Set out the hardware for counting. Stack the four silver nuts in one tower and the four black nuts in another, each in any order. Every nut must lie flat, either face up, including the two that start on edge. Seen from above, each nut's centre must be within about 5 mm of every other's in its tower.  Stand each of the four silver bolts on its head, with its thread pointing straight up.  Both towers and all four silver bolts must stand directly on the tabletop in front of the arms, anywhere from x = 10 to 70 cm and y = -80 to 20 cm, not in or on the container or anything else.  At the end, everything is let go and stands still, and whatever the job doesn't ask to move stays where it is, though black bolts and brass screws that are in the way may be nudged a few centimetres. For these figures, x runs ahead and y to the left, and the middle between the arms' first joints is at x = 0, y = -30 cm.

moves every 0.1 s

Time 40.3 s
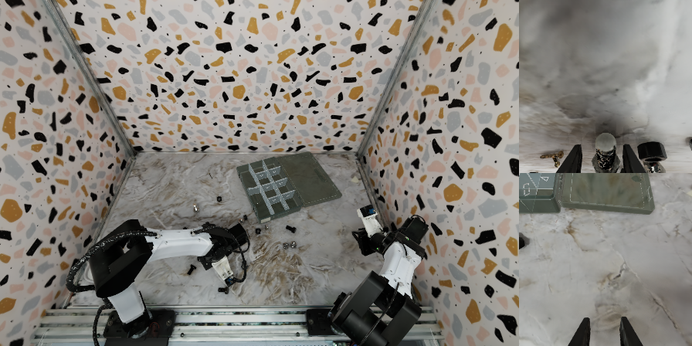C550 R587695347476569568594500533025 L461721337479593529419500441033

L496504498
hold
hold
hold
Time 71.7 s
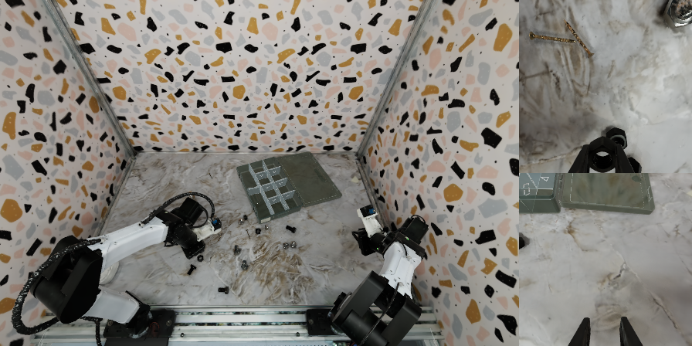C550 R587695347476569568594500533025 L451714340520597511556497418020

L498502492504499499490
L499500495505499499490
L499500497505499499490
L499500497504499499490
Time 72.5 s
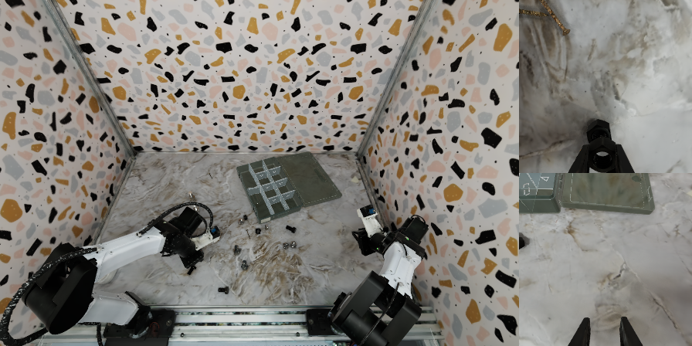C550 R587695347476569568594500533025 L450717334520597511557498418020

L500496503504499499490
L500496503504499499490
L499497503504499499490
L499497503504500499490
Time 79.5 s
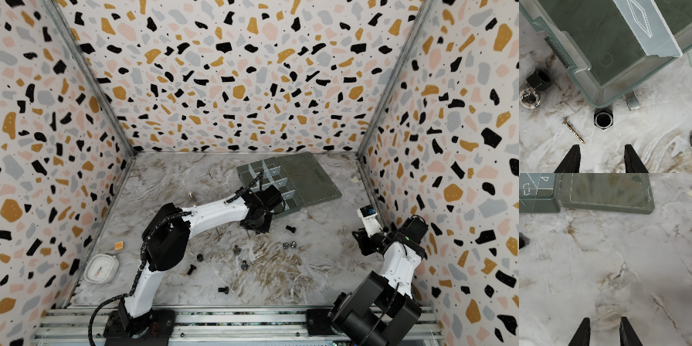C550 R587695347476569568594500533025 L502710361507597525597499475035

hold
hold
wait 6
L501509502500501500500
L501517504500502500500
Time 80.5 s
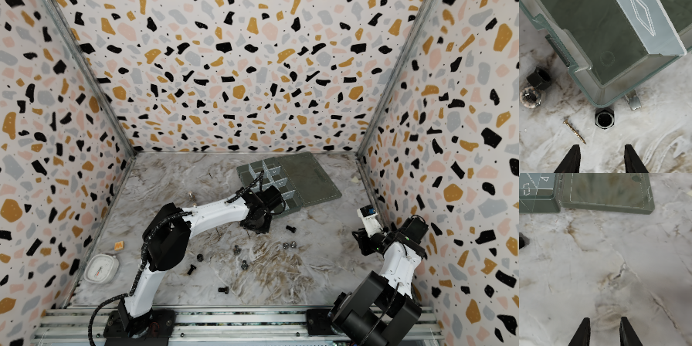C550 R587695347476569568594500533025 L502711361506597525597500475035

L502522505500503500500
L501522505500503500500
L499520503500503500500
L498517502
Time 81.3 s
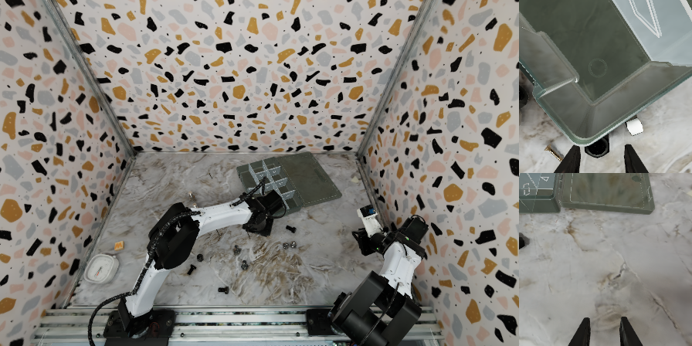C550 R587695347476569568594500533025 L504719362508596525596500472035

L496515501
L496512500
L495509500
L495507500
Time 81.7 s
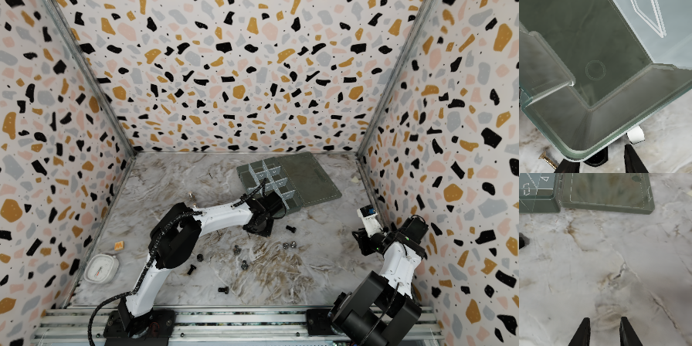C550 R587695347476569568594500533025 L505720362508596526596500472035

L495507500
L494507499
L495506499
L497504500
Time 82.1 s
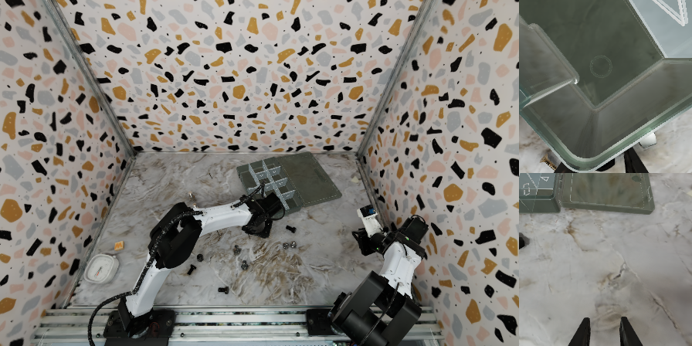C550 R587695347476569568594500533025 L503722362507597525596501472035

hold
hold
hold
hold
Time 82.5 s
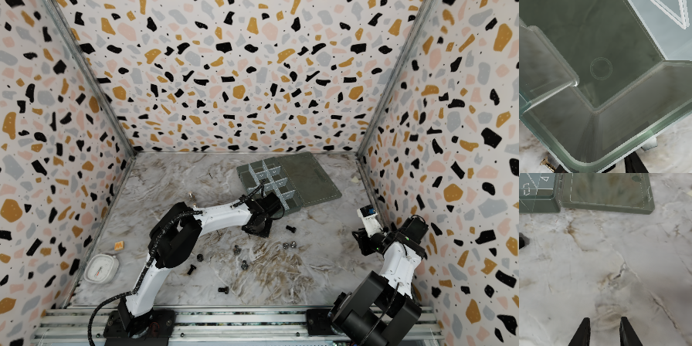C550 R587695347476569568594500533025 L503722362507597525596500471035

hold
hold
L499500500500501500465
L499500500500501500465
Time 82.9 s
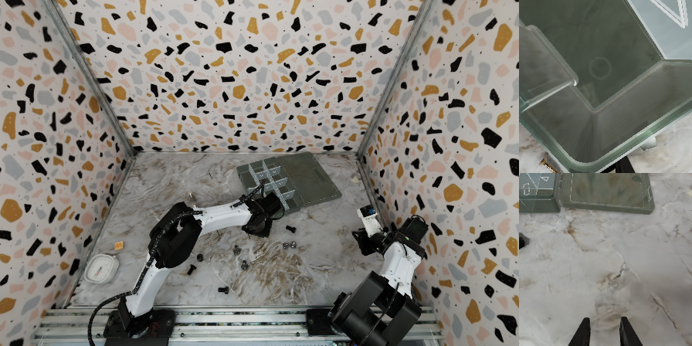C550 R587695347476569568594500533025 L503722362508597525596500471021

L499500500500501500481
L499500500500500500481
L499500500500500500481
L494478497
L488456494
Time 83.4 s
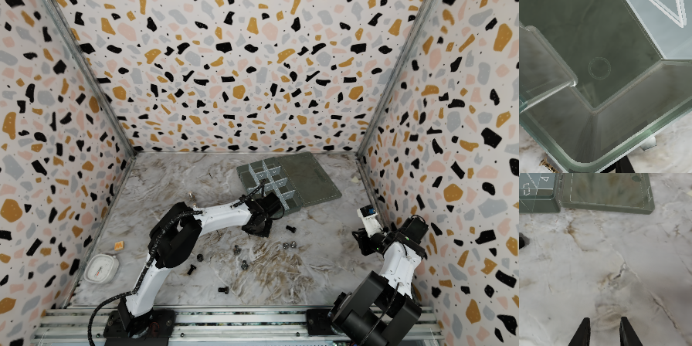C550 R587695347476569568594500533025 L503722362507597524596500470021

L476454487500499500490
L467455483
L461465479
L472478485
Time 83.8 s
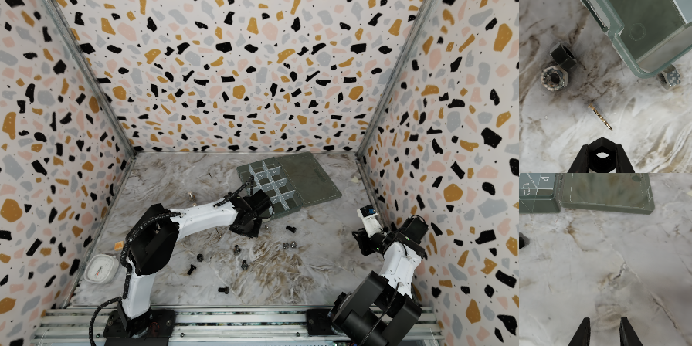C550 R587695347476569568594500533025 L493713357506597523596501471021

L475485487501499499490
L474487487
L466487482
L476484489503499497490
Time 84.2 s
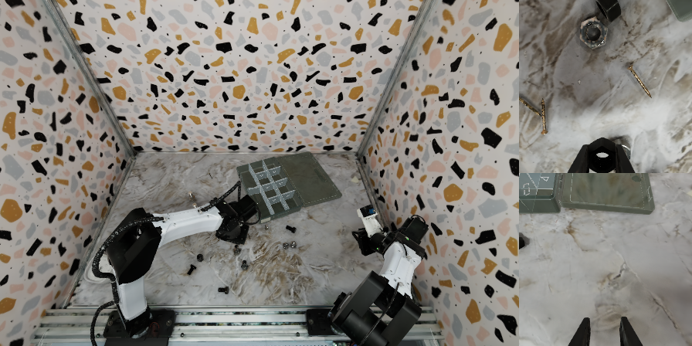C550 R587695347476569568594500533025 L480713350503598521596503473021

L479483491504500496490
L477486490504500496490
L468489484503500497490
L476488490503500497490
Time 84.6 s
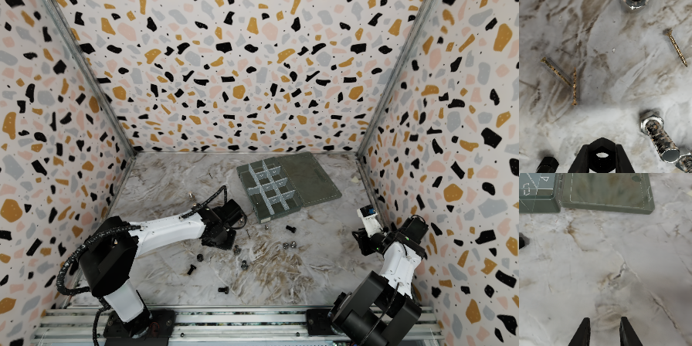C550 R587695347476569568594500533025 L470711345504598522596502474021

L478488491504500497490
L476490489503500497490
L470492485503500498490
L476490489503500498490
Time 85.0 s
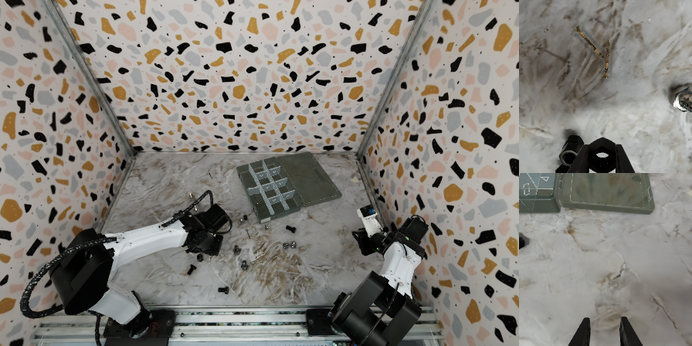C550 R587695347476569568594500533025 L460711340504597523597501475021

L483494492503501498490
L487499494
L487502494
L491501497
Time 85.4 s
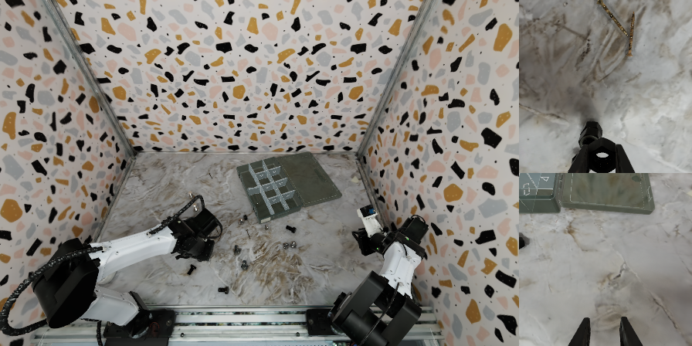C550 R587695347476569568594500533025 L454712337504597522597502475021

L495498499503500497490
L497497501503500497490
L497497501503500497490
L497497501503500498490
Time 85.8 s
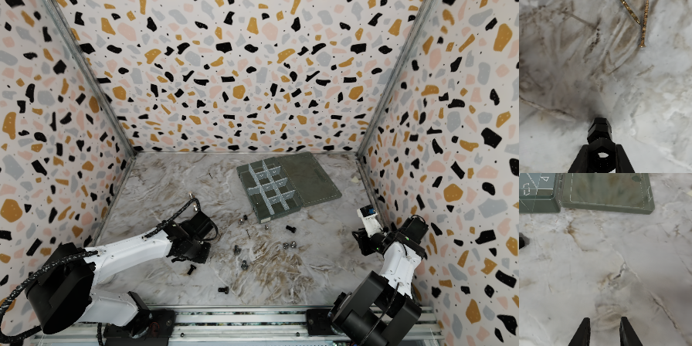C550 R587695347476569568594500533025 L451714336504597522597501475021

L497497500503501498490
L499496501503501498490
L500495503503500498490
L502494504502500498490
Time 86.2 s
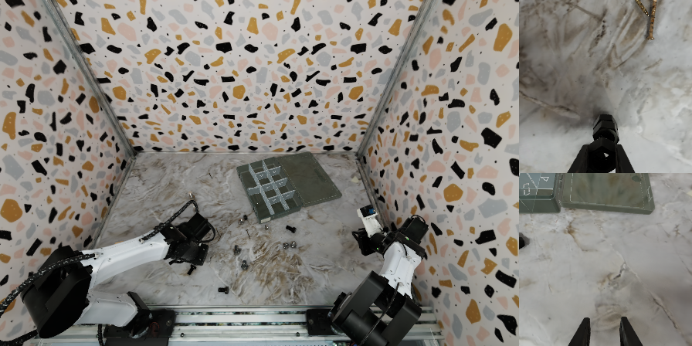C550 R587695347476569568594500533025 L449715335505597523597501475021

L503493504502500498490
L503493503502500498490
L504493503502500498490
L503494503
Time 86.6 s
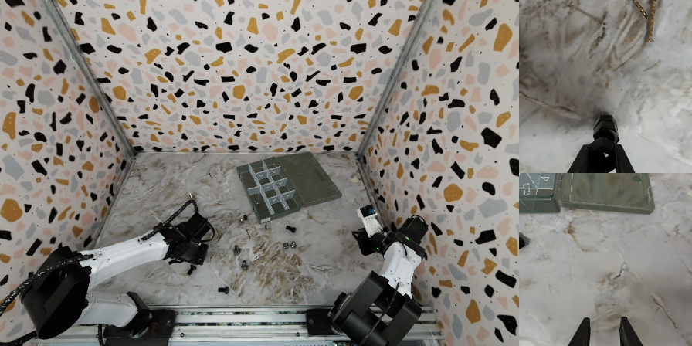C550 R587695347476569568594500533025 L449714335505597523597501475021

L503495503
L503496502
L502497502
L502497502
L502497502
L502497502
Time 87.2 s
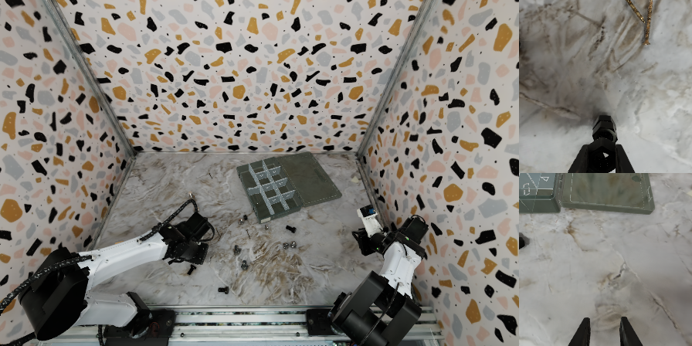C550 R587695347476569568594500533025 L450713335506597524597500475021

L501498501
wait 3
L500504499
L500507499
L500509499
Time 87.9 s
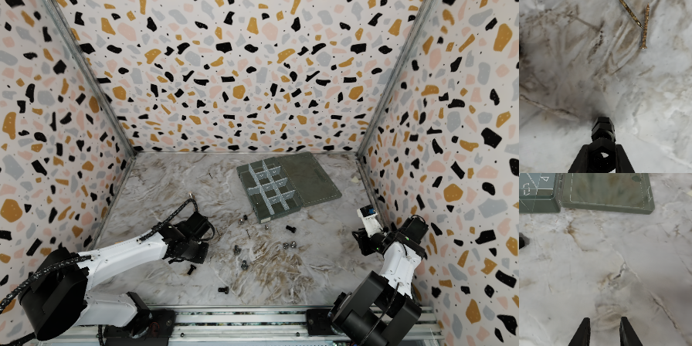C550 R587695347476569568594500533025 L450713336507597525597500475021

L500512499
L499513498
L498515497
L497515496
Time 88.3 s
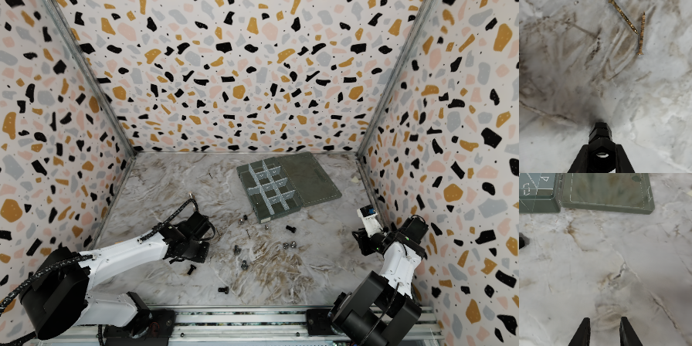C550 R587695347476569568594500533025 L451713337508596526597499475021

L496513495
L496512495
L496511495
L496511495
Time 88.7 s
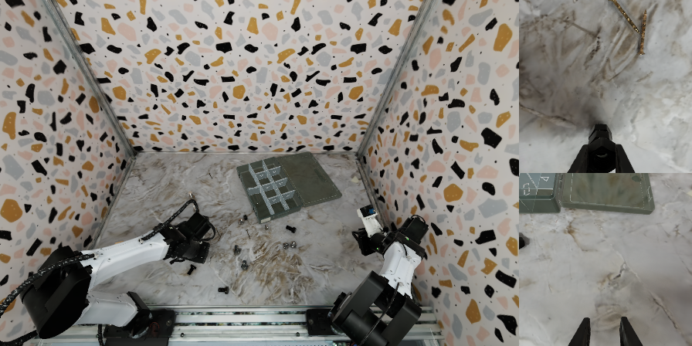C550 R587695347476569568594500533025 L451715337508596526597499475021

L496510495
L498506497
L500502499
hold
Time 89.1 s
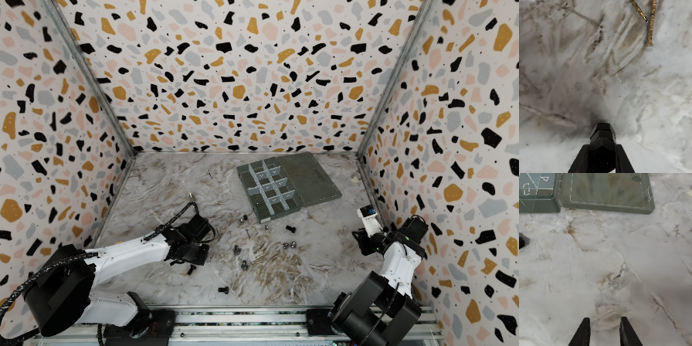C550 R587695347476569568594500533025 L450716336506597524597500475021

hold
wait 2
L500500500500500500517
L500500500500501500517
L500500500500501500514
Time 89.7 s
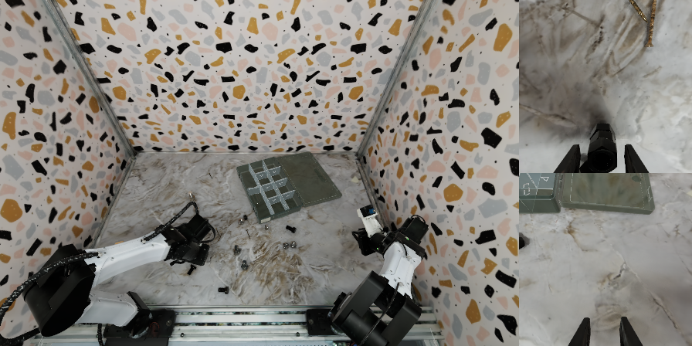C550 R587695347476569568594500533025 L450716336507597525597500475036

hold
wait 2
L501478501
L502455502500503500500
L515445516501505500500
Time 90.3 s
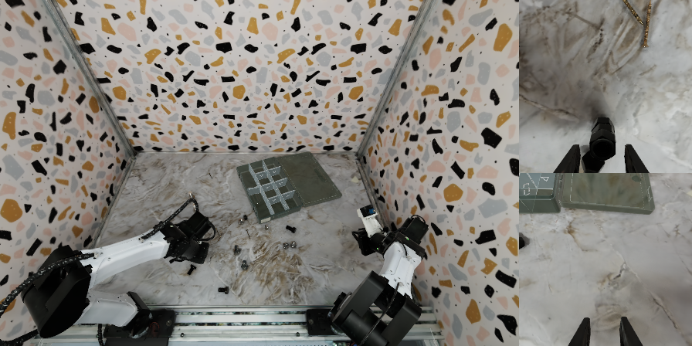C550 R587695347476569568594500533025 L451710337507597525597500474036

L526445528501507499500
L528469529499508501500
L527489526497508503500
L525498524497507503500
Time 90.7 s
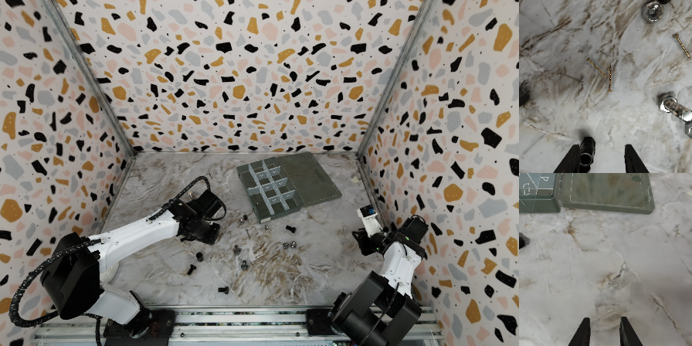C550 R587695347476569568594500533025 L460701347509596526595499469036

L528496528498507502500
L531493531500507500500
L532493532501507499500
L532496531500507500500
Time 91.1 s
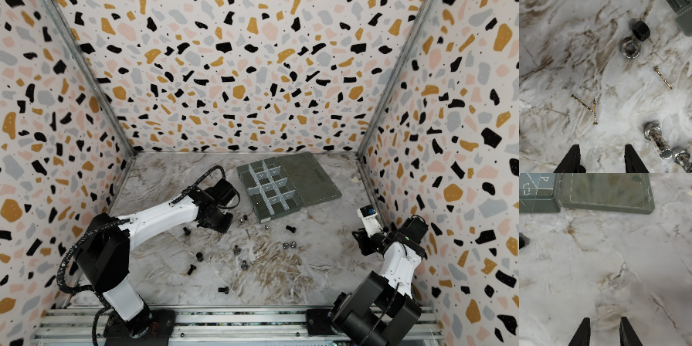C550 R587695347476569568594500533025 L471701358509597524593500463036

L531498530500507500500
L529500528500506500500
L520499519500505500500
L515504513500505500500
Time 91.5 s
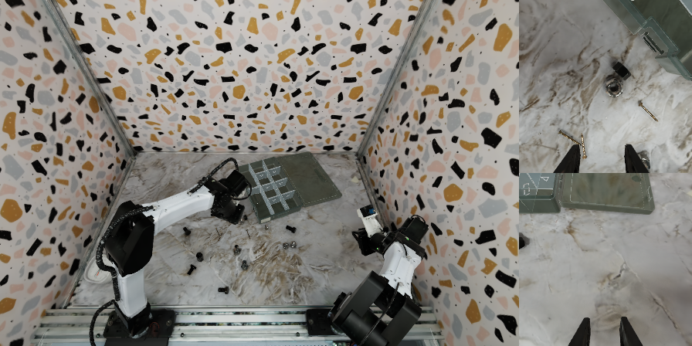C550 R587695347476569568594500533025 L479703367511597524591500459036

L511507509500504500500
L511509509500504500500
L512508510501503499500
L512504511502503498500
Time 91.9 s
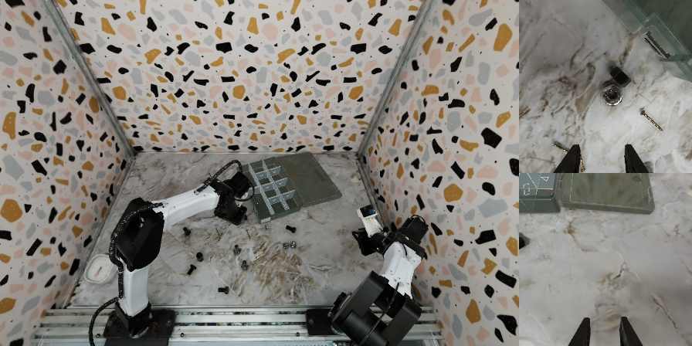C550 R587695347476569568594500533025 L481708368509597521590501456036

L512501511502503497500
L512500511502503497500
L511500511502502497500
L510500510502502498500
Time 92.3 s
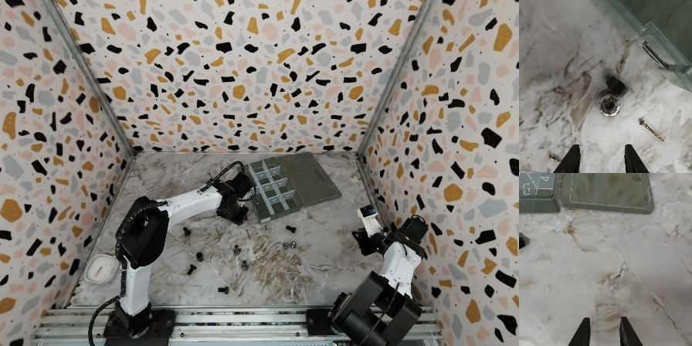C550 R587695347476569568594500533025 L482710369510597521589501455036

L509500509502502498500
L508497509502502498500
L507495508502501498500
L507494507502501498500
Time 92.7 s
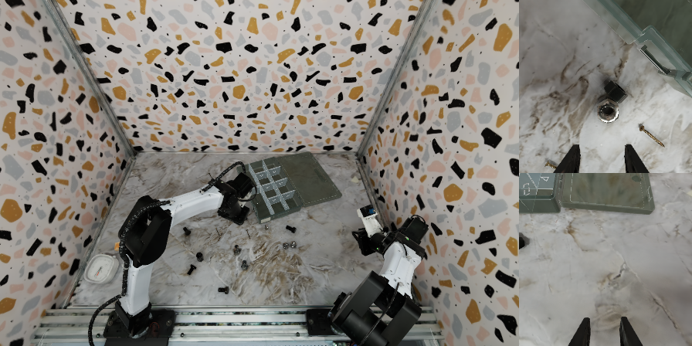C550 R587695347476569568594500533025 L483712370510597521589501454036

L506494506502501498500
L505495506
L505495506
L504496505
L503497503
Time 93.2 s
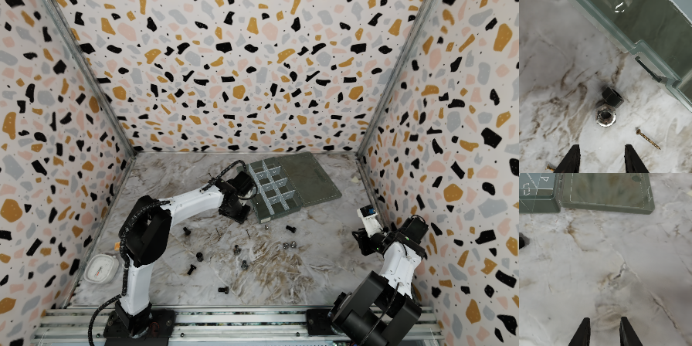C550 R587695347476569568594500533025 L484711371512597523588500453036

hold
hold
hold
hold
L501510501500499500500
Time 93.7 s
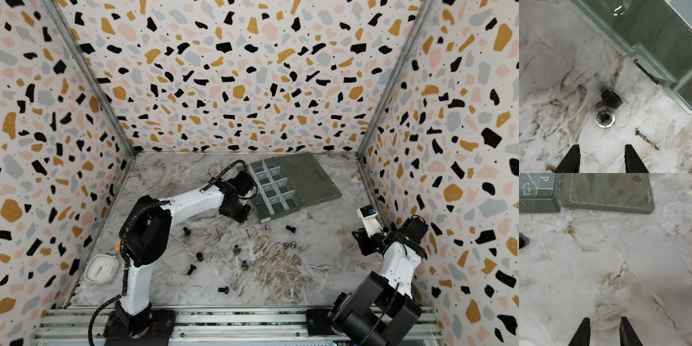C550 R587695347476569568594500533025 L485710372512597523588500453036

L502517502
L502522503500498500500
L501523501
L499520499499497500500
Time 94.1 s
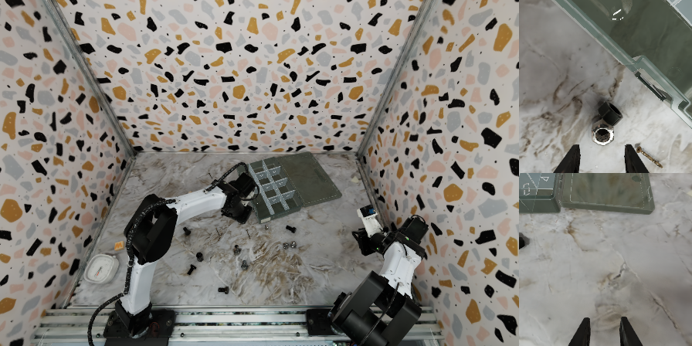C550 R587695347476569568594500533025 L486715373513596524588500453036

L498518497499497500500
L498516497499497500500
L497516497
L497517497
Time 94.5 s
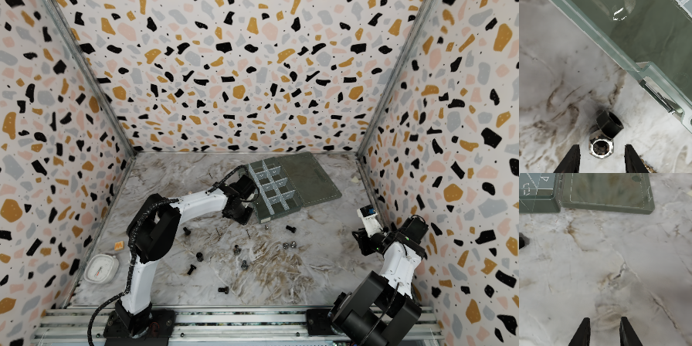C550 R587695347476569568594500533025 L487718374513596524589499454036

L497517496
L496515496498498501500
L496512495498498501500
L496509495
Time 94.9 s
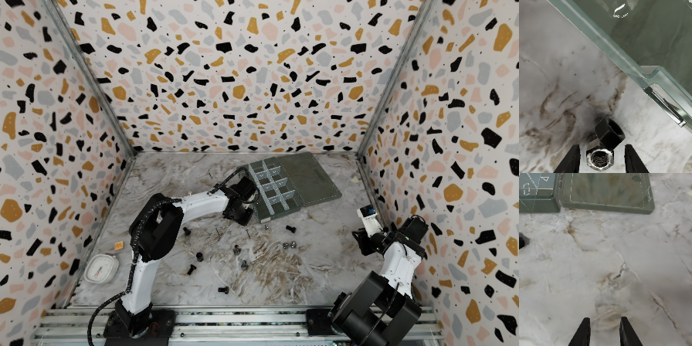C550 R587695347476569568594500533025 L487720374513596524589499454036

L495508495
L495508494498498502500
L495508494498498502500
L495507495
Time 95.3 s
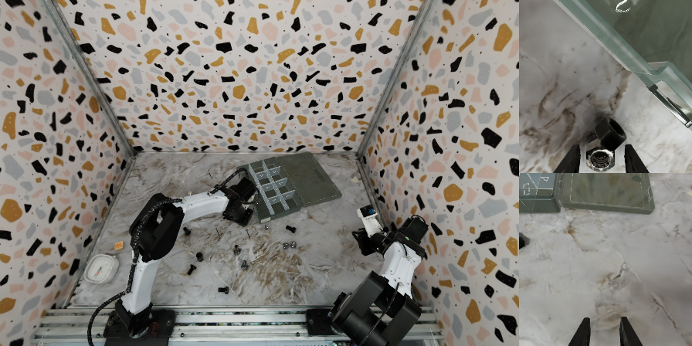C550 R587695347476569568594500533025 L486721374512596523589499455036

L497505496
L499502498
hold
hold
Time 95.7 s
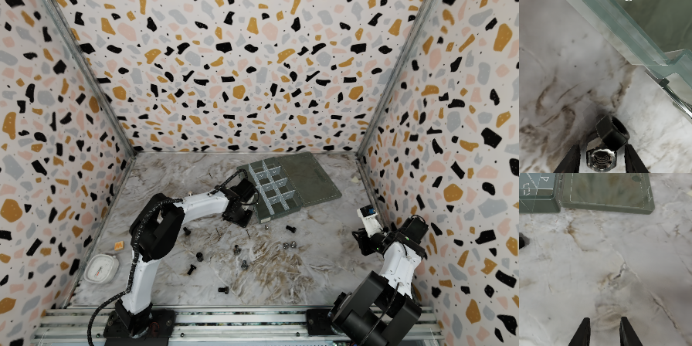C550 R587695347476569568594500533025 L486722373512597523590499456036

hold
L500500499500500500465
L500500499500500500465
L500500499500500500480
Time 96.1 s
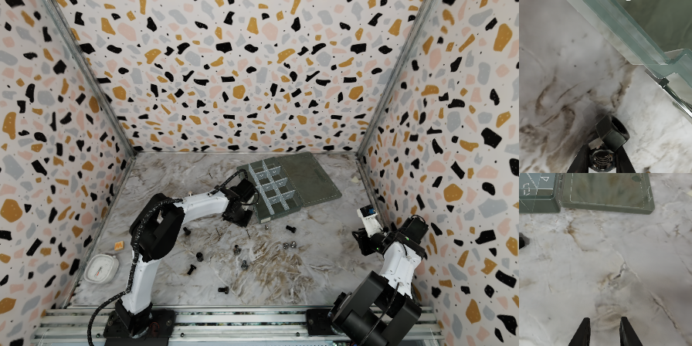C550 R587695347476569568594500533025 L486722373512597523590499456022

L500500499500500500480
L500500499500500500480
L503480498500503500490
L506460496500506500490
L519457489500509500490
L531456486502511498490
L535462483503510498490
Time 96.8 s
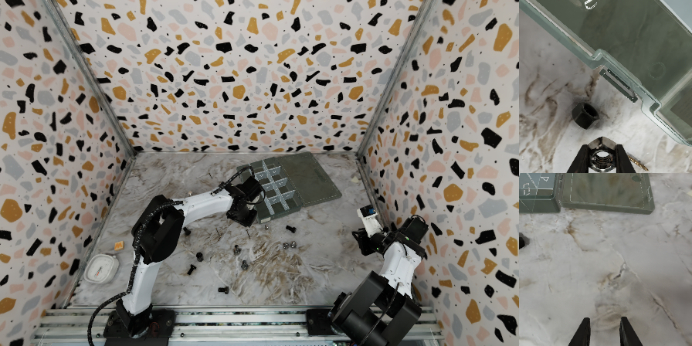C550 R587695347476569568594500533025 L492716369512597520586500449022

L535472480502510498490
L536477482502509498490
L535483485502508498490
L536489484501508499490
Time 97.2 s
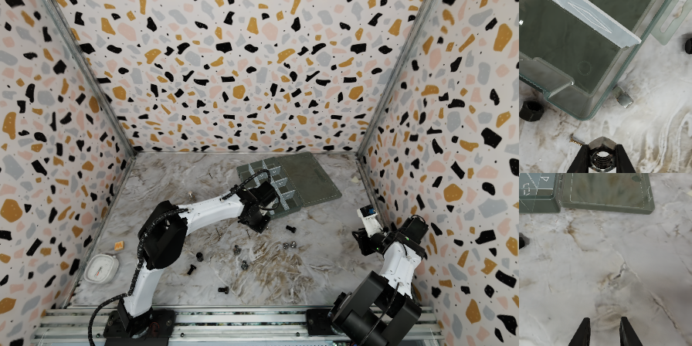C550 R587695347476569568594500533025 L504711361516597520580500440022

L536495483500507500490
L534496483500507500490
L535495483501507500490
L534493484501506499490
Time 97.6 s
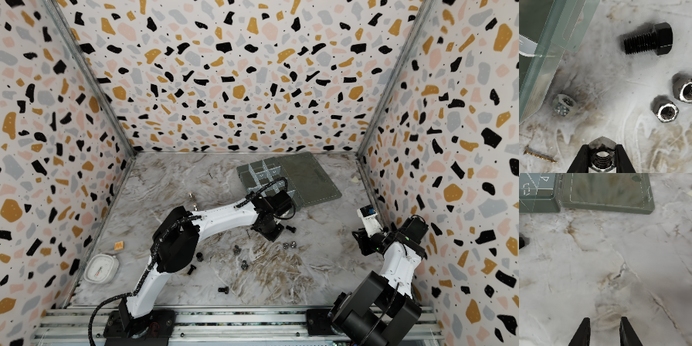C550 R587695347476569568594500533025 L516712354517597518574500432022

L532493487501506499490
L523493491501504499490
L517497495501503500490
L513500497
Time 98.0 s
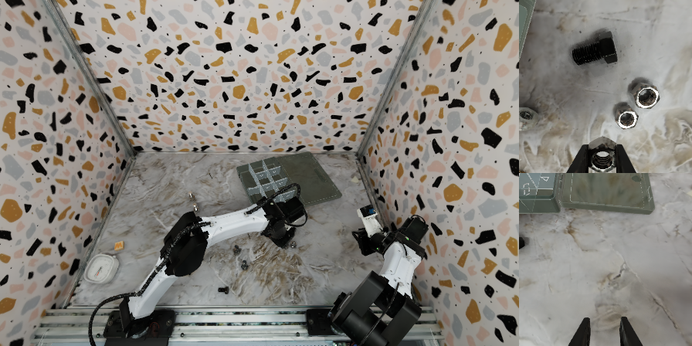C550 R587695347476569568594500533025 L523713349518597517570499428022

L513501498501502499490
L511501498
L511498500
L512497502502501498490
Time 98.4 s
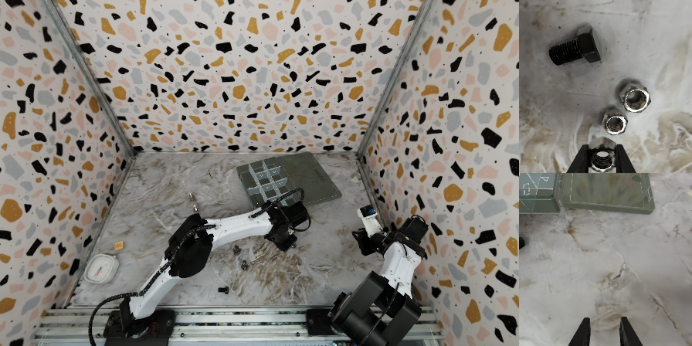C550 R587695347476569568594500533025 L525716347517597516568500427022

L513497503502501498490
L513497502502502498490
L512496502502502498490
L509494503502501498490
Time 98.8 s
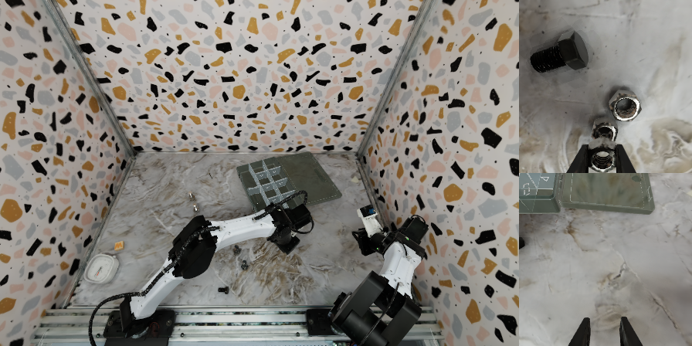C550 R587695347476569568594500533025 L528718346517597515567500426022

L507492504502501498490
L506491505502500498490
L505491505502500498490
L505492505502500498490
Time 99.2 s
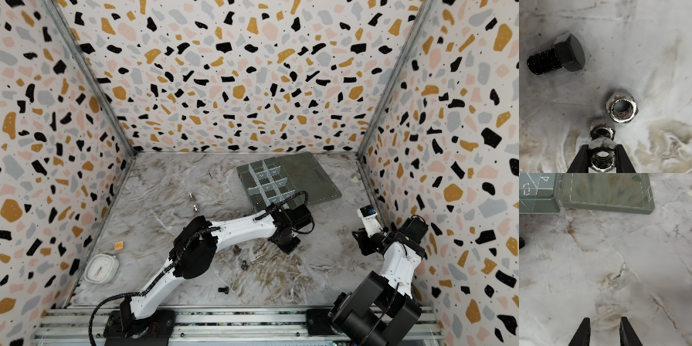C550 R587695347476569568594500533025 L528717346517597515567500426022

L504492505
L504493504
L502495503
L500499502
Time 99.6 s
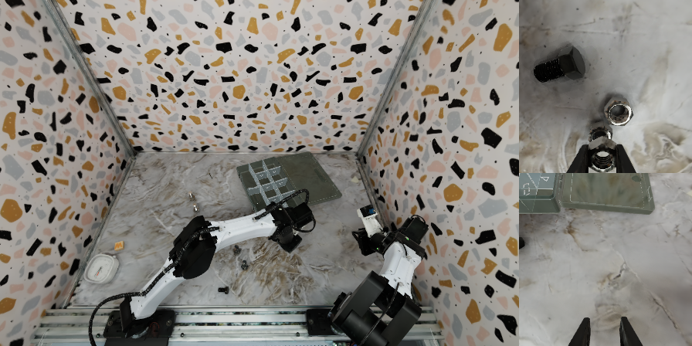C550 R587695347476569568594500533025 L530716347520597517567499426022

L498501501
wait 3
L499504501
L499506501
L499510501
L499512501
L499513501
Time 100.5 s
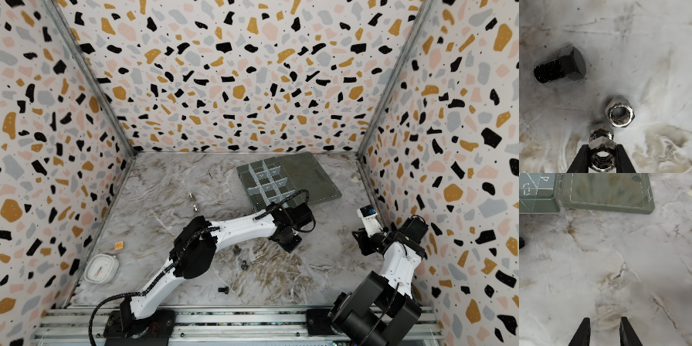C550 R587695347476569568594500533025 L530716347519597517567500426022

L498513501
L499510501
L499508501
L499506501
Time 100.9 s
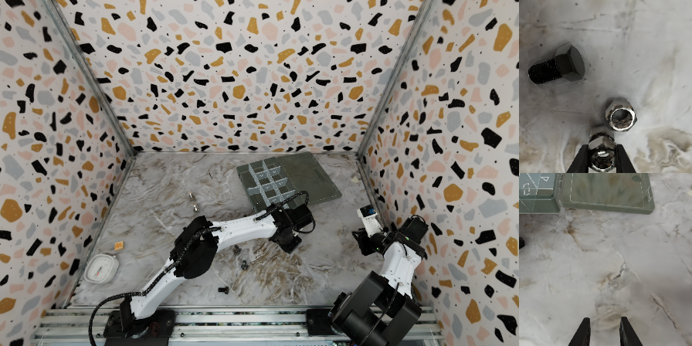C550 R587695347476569568594500533025 L530718347519597517567500426022

L499506501
L498506501
L498505501
L499503500
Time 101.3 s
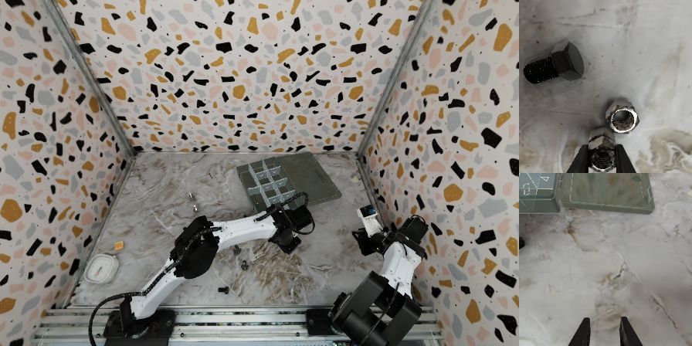C550 R587695347476569568594500533025 L529719347519597517567500426022

hold
hold
hold
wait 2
L499500500500500500516
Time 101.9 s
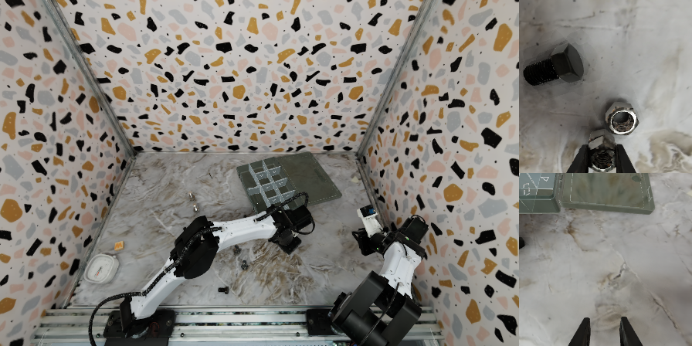C550 R587695347476569568594500533025 L530719347519597517567500426022

L499500500500500500516
L499500500500500500514
hold
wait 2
L500491500500507500500
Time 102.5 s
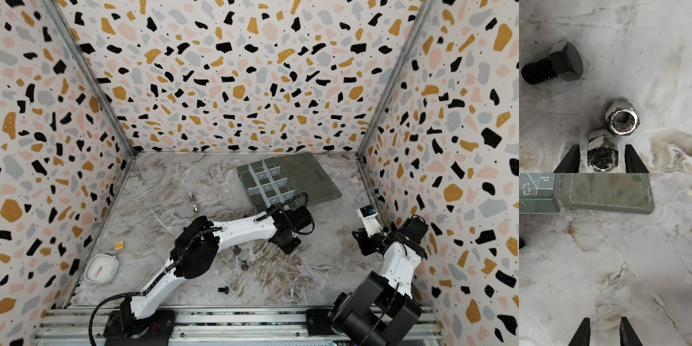C550 R587695347476569568594500533025 L529720347519597517566500425036

L501483500500513500500
L501479499500520499500
L502475500500523499500
L504472501500526498500
